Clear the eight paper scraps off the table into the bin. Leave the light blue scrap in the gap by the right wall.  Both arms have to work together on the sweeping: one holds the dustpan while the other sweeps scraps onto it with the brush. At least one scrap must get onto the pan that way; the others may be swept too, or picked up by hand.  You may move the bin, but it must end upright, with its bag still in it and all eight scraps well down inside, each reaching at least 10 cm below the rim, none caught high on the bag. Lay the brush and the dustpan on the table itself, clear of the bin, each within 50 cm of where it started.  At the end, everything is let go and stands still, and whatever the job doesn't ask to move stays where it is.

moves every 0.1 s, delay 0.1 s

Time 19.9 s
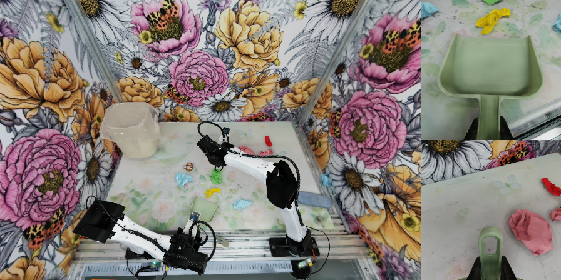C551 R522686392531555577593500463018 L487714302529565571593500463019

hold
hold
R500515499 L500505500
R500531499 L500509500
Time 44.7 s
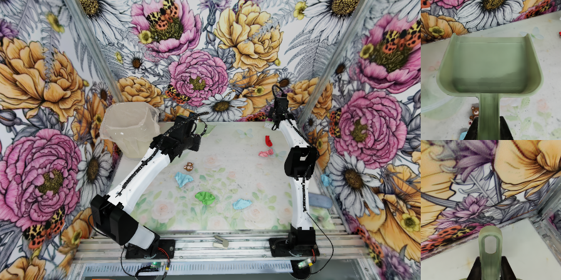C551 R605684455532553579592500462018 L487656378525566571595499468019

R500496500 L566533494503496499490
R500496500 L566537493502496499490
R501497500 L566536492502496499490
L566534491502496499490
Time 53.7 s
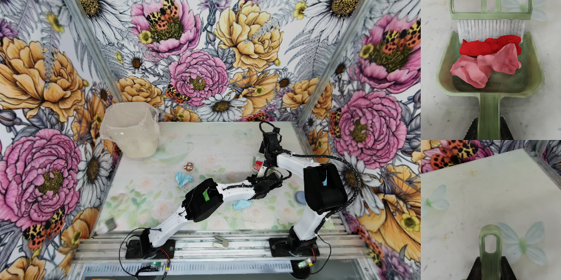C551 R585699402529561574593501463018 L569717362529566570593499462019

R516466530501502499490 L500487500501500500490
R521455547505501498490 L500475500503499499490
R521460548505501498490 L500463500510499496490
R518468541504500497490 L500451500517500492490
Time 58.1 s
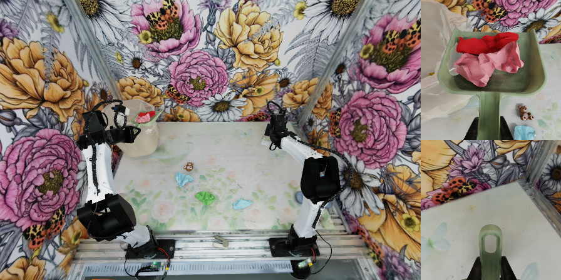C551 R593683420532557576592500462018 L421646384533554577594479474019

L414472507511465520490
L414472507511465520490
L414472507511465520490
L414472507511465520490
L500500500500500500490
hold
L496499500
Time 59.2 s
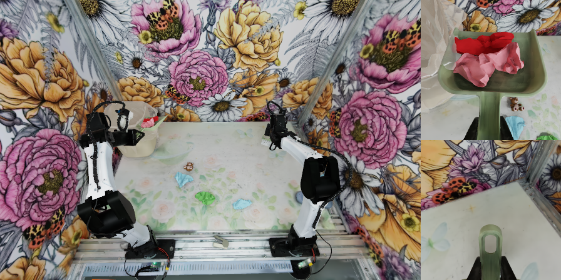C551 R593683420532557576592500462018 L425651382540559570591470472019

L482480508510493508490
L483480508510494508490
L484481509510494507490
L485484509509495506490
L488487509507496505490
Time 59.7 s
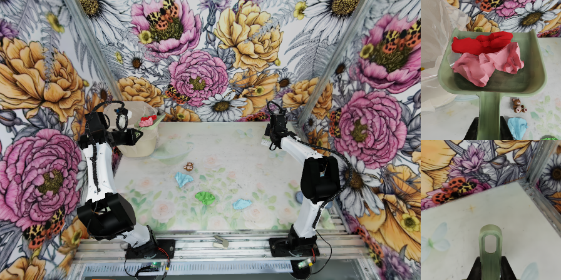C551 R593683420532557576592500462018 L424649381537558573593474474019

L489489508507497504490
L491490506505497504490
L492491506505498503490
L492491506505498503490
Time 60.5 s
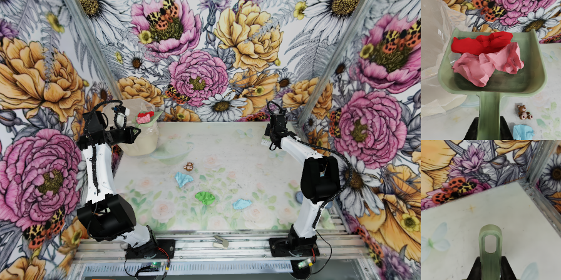C551 R593683420532557576592500462018 L420647384532555578595479476019

L506502498498502498490
L526503498498510495490
L531502498498512494490
L527502497498511494490
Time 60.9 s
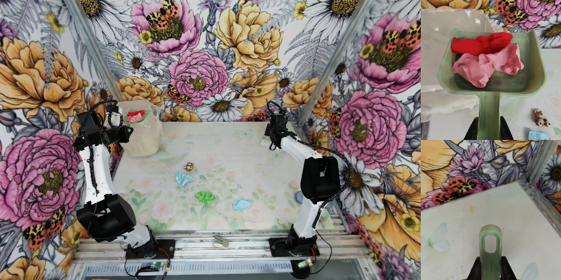C551 R593683420532557576592500462018 L414646384522555580598485484019

L520502496498508494490
L513503496498506495490
L509503498499505496490
L506502499500503498490
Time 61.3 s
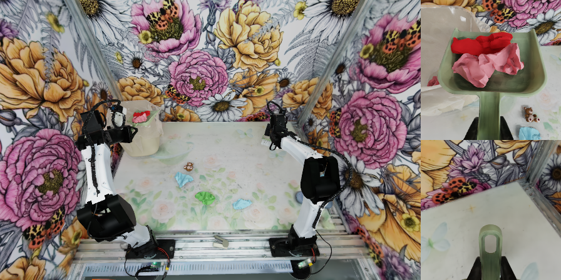C551 R593683420532557576592500462018 L418646384529555578596481479019

L503502500
L501502501
L499502501
L499502501
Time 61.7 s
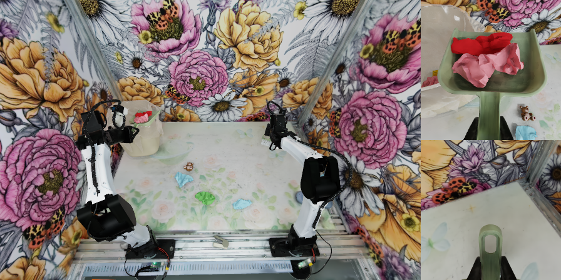C551 R593683420532557576592500462018 L420646383531555578595479476019

L499502501
L496490500501500506490
L494478500502500512490
L484469502503496517490
L475467502502492519490
L461483505499484514490
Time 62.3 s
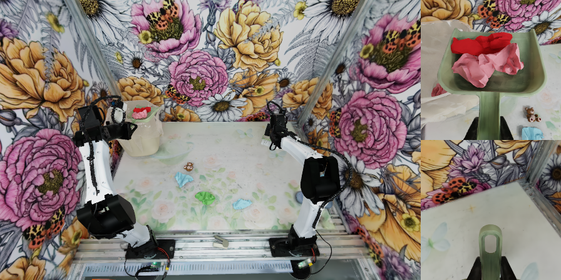C551 R593683420532557576592500462018 L418639384527554580596490475019

L451499508496479508490
L446510510494476504490
L443509510495474502490
L456501506498480501490
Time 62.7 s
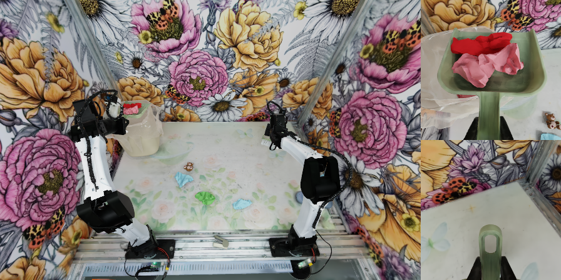C551 R593683420532557576592500462018 L408638388511558581599498488019

L471495501500486501490
L482490499502490502490
L487489499502492502490
L488490499502493502490
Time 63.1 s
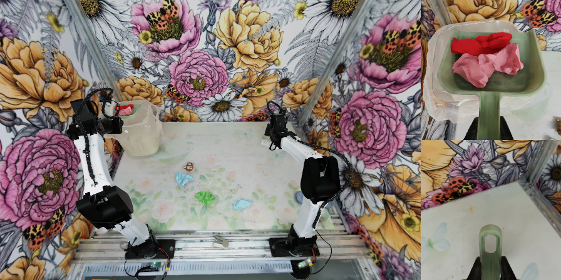C551 R593683420532557576592500462018 L402640389503560580600498498019

L489490499503494501490
L491492499502495501490
L493494499502497501490
L495494499
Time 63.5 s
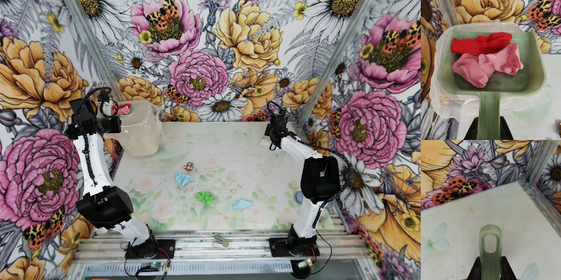C551 R593683420532557576592500462018 L400639389499560580600498502019

L498495500
L499496500
L501497500
L501498500
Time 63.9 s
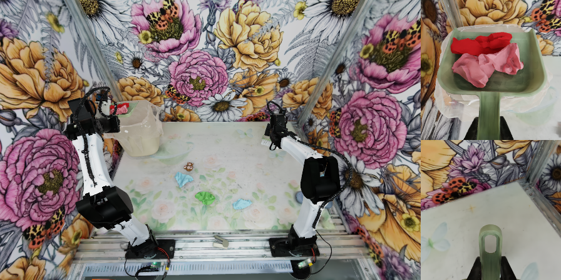C551 R593683420532557576592500462018 L399638389498559581600499503019

L501498499
L501498499
L501498499
L501498499
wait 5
R505507491493503505490 L508502501494497493490
R509514483486505510490 L514505502489493486490
R516524471476509516490 L522510505483488477490
R520535461469512521490 L527527506477484469490
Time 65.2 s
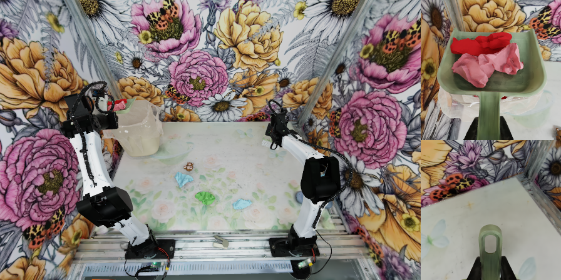C551 R594683418531562572591501459018 L400631389497558582600495506019

R520547452463513525490 L530536506477480464490
R517556444458513527490 L529535503480476462490
R514557439456513528490 L527526503485472462490
R512554436456513529490 L525515507491470464490
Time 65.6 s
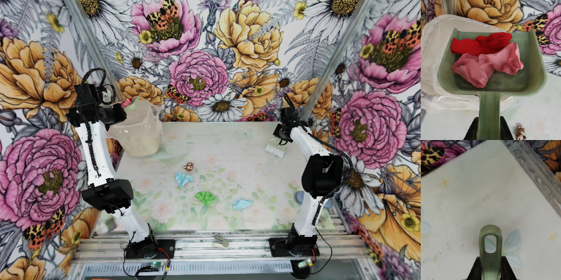C551 R604690410524584548584506446018 L409632393504566575592468524019

R509550435456513529490 L521511512493468465490
R507548434457513529490 L519511516494468465490
R500550443464510524490 L514508518495469467490
R494553450471507520490 L512510519494471469490
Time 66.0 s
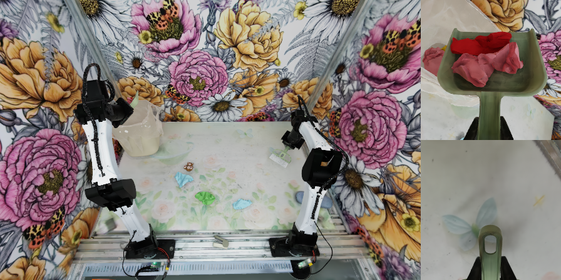C551 R612703398507599514574504433018 L416630395505565576567441546019

R489549463480504514490 L507515515493479477490
R488546472486502510490 L503521509492487485490
R488538478489501507490 L498525500491500501490
R490532483492501506490 L494524496492510513490
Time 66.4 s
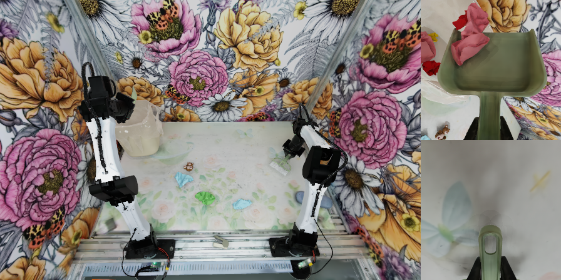C551 R612715391498600500571501430018 L418627399504562578544428554019

R491523485493501505490 L490524492492519524490
R492517484492501505490 L488522488492524532490
R492514483492501505525 L489518484492528536490
R492514482491501505525 L493516481492530537490
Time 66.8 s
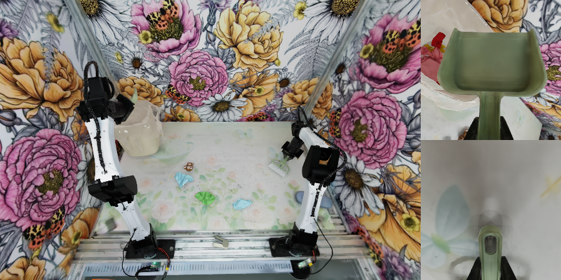C551 R612719392497600500571502430019 L415629398503564577566441546019

R491513482491501505521 L509515479490532537490
R491513482491501504500 L522514478489532536490
R492512482491501504500 L549516479491529531490
R495508484493501503500 L572517481494527526490
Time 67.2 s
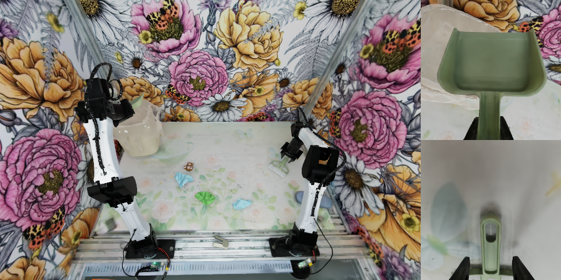C551 R611720391495600498571502429041 L417630394503568573592469526019

R497493489496501502500 L584520482497523521490
R498479495 L580517488502518518490
R499463499 L572526493503511515490
R501449503 L567535496503506513490
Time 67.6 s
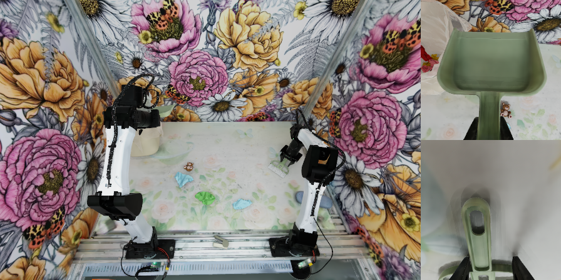C551 R610721386492599491570499429041 L447634386511572569599487498019

R501445505503499499500 L563546495502501510490
R501447502 L559549494502497508490
R500462498 L554552492503493505490
R500476496 L551554490504491503490
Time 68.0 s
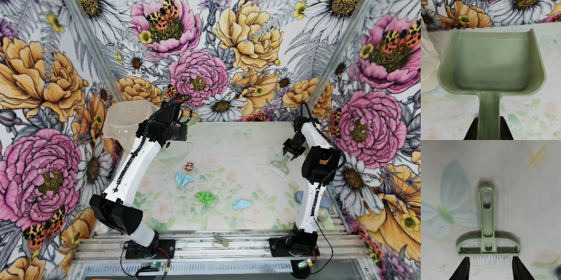C551 R610708389493599493570500429041 L471649381512573567599496487019

R500488496 L548557488504489502490
R500489499 L548558488504488501490
R501490502 L548559488504488501490
R501490504503500499500 L549564488503487502490
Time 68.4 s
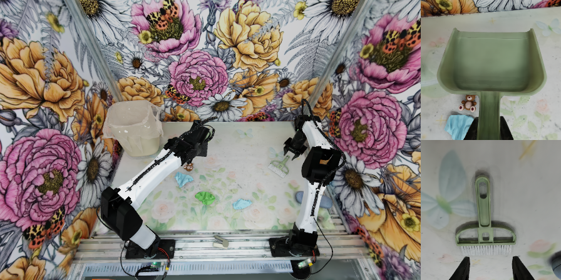C551 R610706387492599490570498429041 L490665374510572568599497488019

R502491504503500499500 L546574488501488503490
R502493503503500499500 L542579487501488504490
R501495501 L528576489502489504490
R500496501 L518572492503490504490
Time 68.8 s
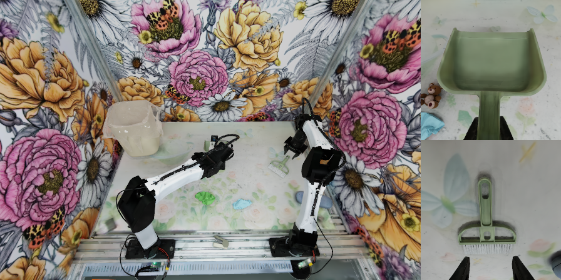C551 R610705387492599491570499429041 L509685369507572569600497493019

R500496501 L508570495504492504490
R500496501 L504569496504493504490
R500497501 L501565496504495505490
R500497501 L500559495504496505490
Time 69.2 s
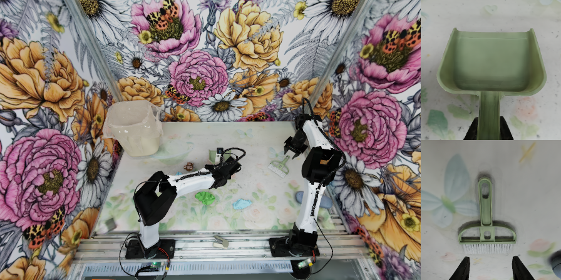C551 R610704387492599492570499429041 L515703368505571570600496497019

L496546496503496505490
L493537496503496505490
R500503500 L490527496502497506490
R500503499 L488523494501497507490
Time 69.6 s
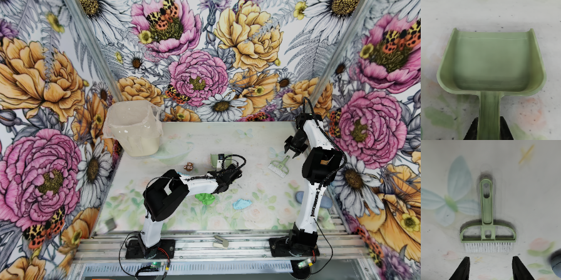C551 R610703388493600493570500429041 L517713368506569572600493498019

R500503499 L487522492500497509490
R500502499 L485523491499497510490
L484524490499497510490
L485524490498498510490
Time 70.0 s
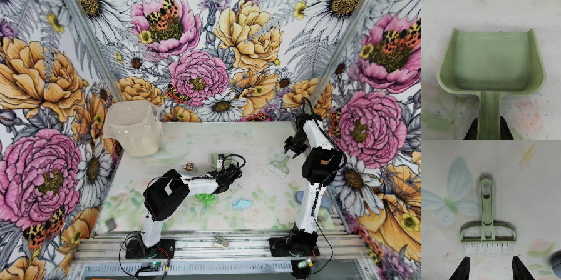C551 R610703388493600493570500429041 L518713369506567574600492499019

L486522491498498509490
L490513494499499506490
L493507496498499504490
L495506497498500503490
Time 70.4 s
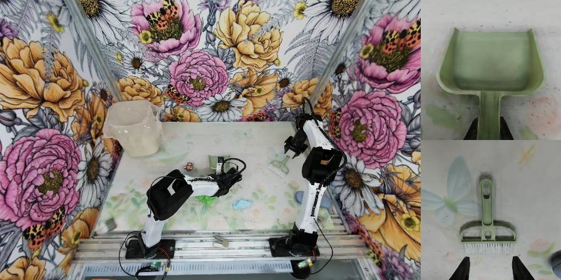C551 R610703388493600493570500429041 L515717368500567574600498501019

L497505497498500502490
L498505497
L498504497
L499504497
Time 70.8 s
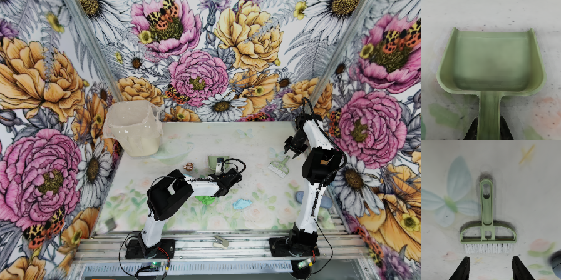C551 R610703388493600493570500429041 L514717367499567574600500502019

L500504497
L500504497
L500503498
L500503498
L500503498
L501503498
L501503498
L500503498
L501503498
L500503498
L500503498
L500502498
L500502499
L500502499
hold
L500501499499501500529
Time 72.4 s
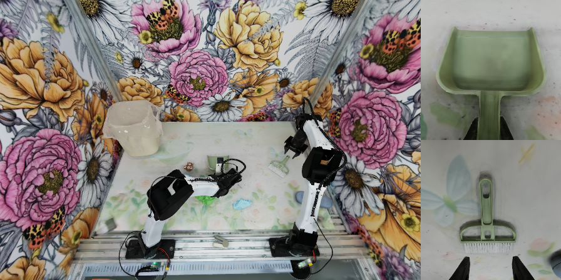C551 R610703388493599493570500429041 L514718367499567574600500502019

L500501499499501500529
L500498502501500500523
L502490507505499498500
L502490507504499498500
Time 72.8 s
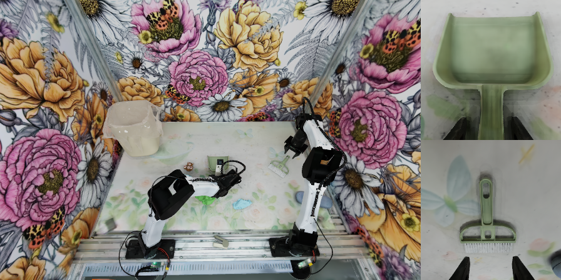C551 R610703388493599493570500429041 L513721365499571570600502500046

L502490507504499498500
L502473504504499498500
L502456501504499498500
L508443491501507500528
L516431483499515501528
L524444475495525503515
L526465468491533507500
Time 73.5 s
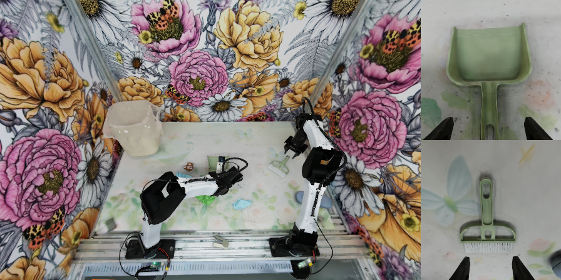C551 R610703388493599493570500429041 L515709362503572569600503493073

L525486464488538511500
L526493462486540512500
L529489462487541510500
L532484463487542508500
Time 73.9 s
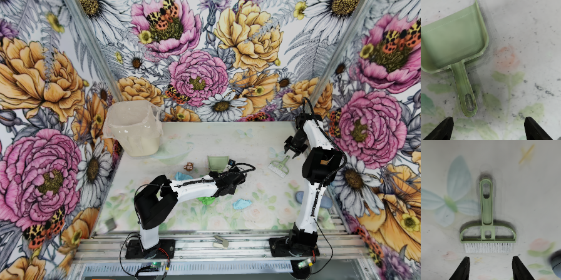C551 R610703388493599493570500429041 L521708351515583554591510459073

L532486462487542507500
L530490461486543508500
L528498460486543510500
L526505458485543511500
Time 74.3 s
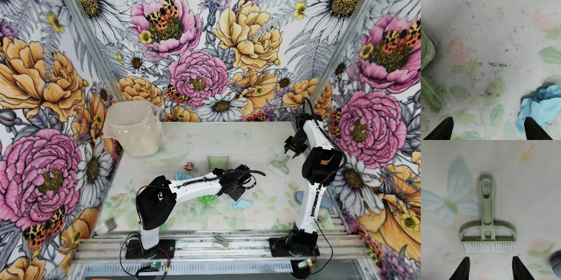C551 R610703388493599493570500429041 L531705341527590533567507426073

L522514460486539510500
L518520463488535509500
L511514474492524505500
L507505485495515502500
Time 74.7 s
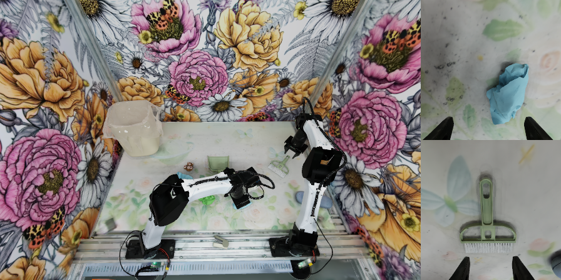C551 R610703388493599493570500429041 L537711331524597511537502407073

L506494494498508499500
L507490499500505498500
L507491500500503498500
L506492501500502498500
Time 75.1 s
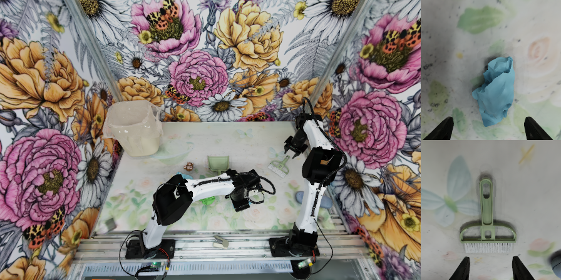C551 R610703388493599493570500429041 L537713328522597506529499404073

L505494500
L502497500
hold
hold
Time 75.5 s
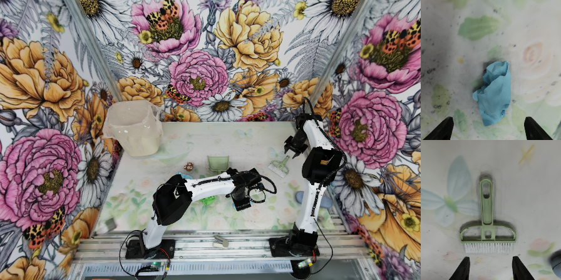C551 R610703388493599493570500429041 L538711328524597505527499404073

hold
hold
L504512501501503499500
L508524501501507500500
L510530501500508499500
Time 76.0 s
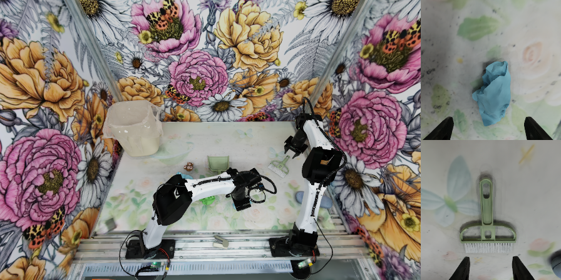C551 R610703388493599493570500429041 L539712328524597505526499403073

L508532500500507500500
L506523500500505499500
L504517500501503498500
L502512500
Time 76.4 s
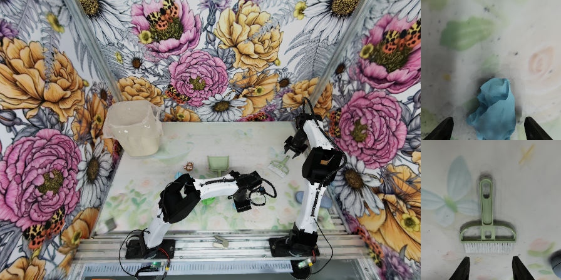C551 R610703388493599493570500429041 L541719329524597503520498402073

L500510499
L499508499
L498508498
L498508498
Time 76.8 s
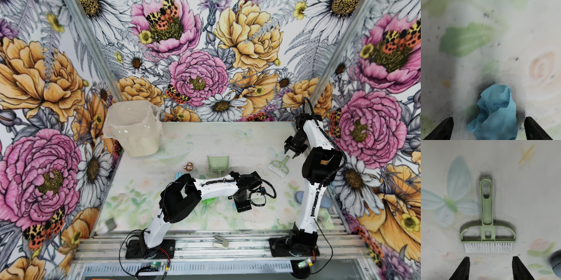C551 R610703388493599493570500429041 L542720329525597504519499402073

L498507498
L500503499500500500460
L500503499500500500460
L499503499500500501460
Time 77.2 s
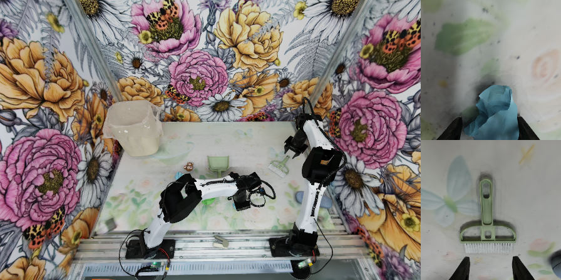C551 R610703388493599493570500429041 L542721329525597504519499402046

L498503498499500501464
L498503498499500501465
L498502498499500501465
L498503498
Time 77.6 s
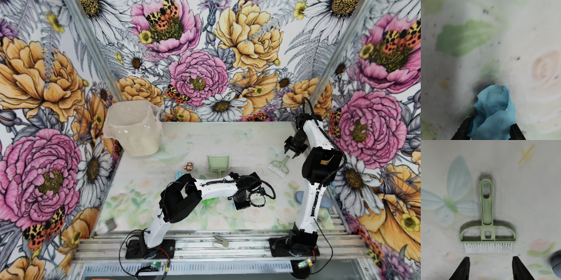C551 R610703388493599493570500429041 L542721329525597504519499402036

L496489498
L494475497
L492462497
L492448498
L497449501
L502453503503500495490
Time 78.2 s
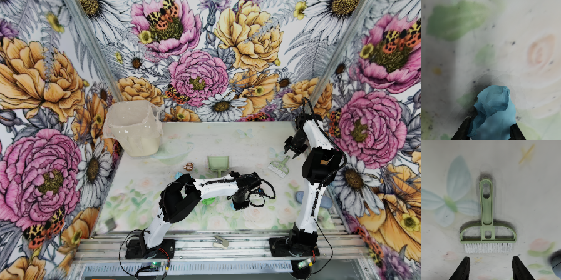C551 R610703388493599493570500429041 L539719327520598501519497402036

L502464504503500495490
L502471503503500496490
L503473504503500496490
L504473505503500495490
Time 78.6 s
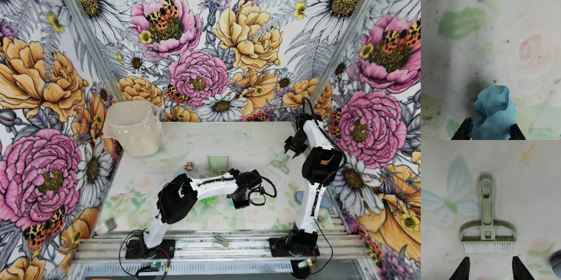C551 R610703388493599493570500429041 L538715327520598501519497402036

L505474505503500495490
L504480505503500496490
L502491503
L499500502
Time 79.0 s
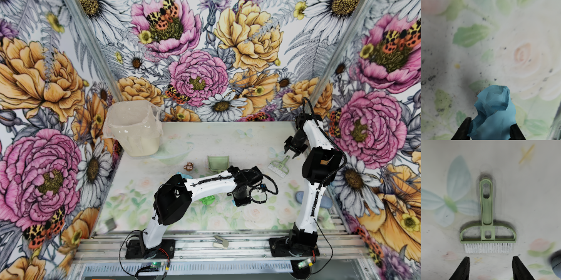C551 R610703388493599493570500429041 L540708328525597503518498402036

L498505501
L498505501
L499504502
L499504501
L499504501
